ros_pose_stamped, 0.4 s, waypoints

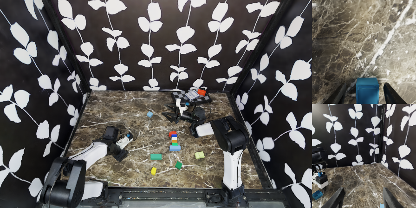R 403 -7 213, 25 95 16, 97 -25 -2, 59. L 228 236 25, 25 -23 -94, -69 -73 0, 58. Camera -125 52 898, 64 -1 -77, 0 -100 1
right_pose: {position: {x: 0.4028, y: -0.0074, z: 0.2132}, orientation: {x: -0.516, y: -0.390, z: -0.601, w: 0.469}}
right_gripper: {position: 0.0586}
left_pose: {position: {x: 0.2278, y: 0.2365, z: 0.0255}, orientation: {x: 0.915, y: -0.364, z: 0.163, w: 0.063}}
left_gripper: {position: 0.0581}

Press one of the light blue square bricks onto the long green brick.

right_pose: {position: {x: 0.4031, y: -0.0075, z: 0.2133}, orientation: {x: -0.516, y: -0.389, z: -0.602, w: 0.469}}
right_gripper: {position: 0.0598}
left_pose: {position: {x: 0.2208, y: 0.2370, z: 0.0162}, orientation: {x: 0.918, y: -0.359, z: 0.154, w: 0.064}}
left_gripper: {position: 0.0149}
